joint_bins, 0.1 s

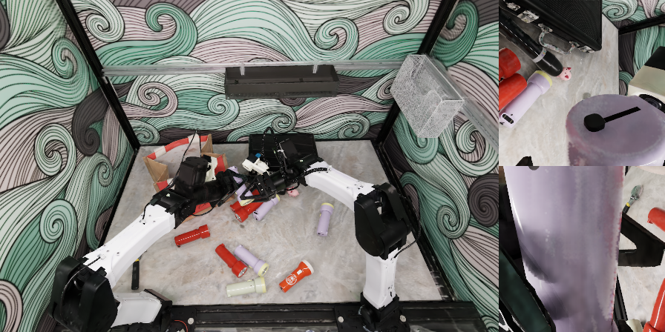R joints 30 112 88 -35 -77 14, 282 52 226, -38 90 -20, 38 -4 -92, 45. L joints -26 74 57 -15 21 -57, 325 75 231, 55 -67 -50, 2 -58 81, 65. Camera -161 25 879, 66 2 -75, -1 -100 -3

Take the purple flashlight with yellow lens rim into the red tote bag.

128 128 128 128 128 128 48 128 128 128 128 128 128 181
